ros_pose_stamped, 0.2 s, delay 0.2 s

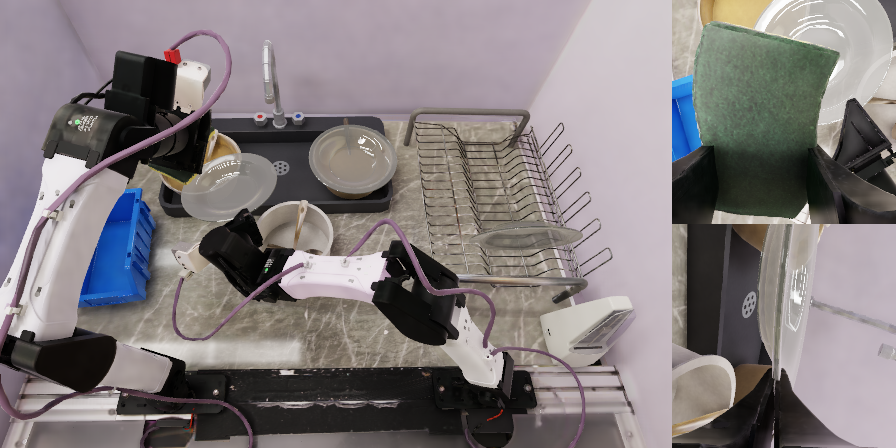R 327 183 152, 83 41 -38, 32 20 92, 4. L 332 248 345, 71 4 -70, -17 -96 -23, 53. Camera -121 9 860, 51 -3 -86, -2 -100 2
right_pose: {position: {x: 0.3267, y: 0.1832, z: 0.1519}, orientation: {x: 0.424, y: 0.715, z: 0.468, w: 0.301}}
right_gripper: {position: 0.0042}
left_pose: {position: {x: 0.3323, y: 0.2478, z: 0.3449}, orientation: {x: -0.913, y: 0.125, z: -0.382, w: 0.073}}
left_gripper: {position: 0.0526}

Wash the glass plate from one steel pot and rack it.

right_pose: {position: {x: 0.2997, y: 0.1414, z: 0.2061}, orientation: {x: 0.437, y: 0.673, z: 0.513, w: 0.306}}
right_gripper: {position: 0.0000}
left_pose: {position: {x: 0.3152, y: 0.2090, z: 0.3309}, orientation: {x: -0.918, y: 0.115, z: -0.373, w: 0.073}}
left_gripper: {position: 0.0301}
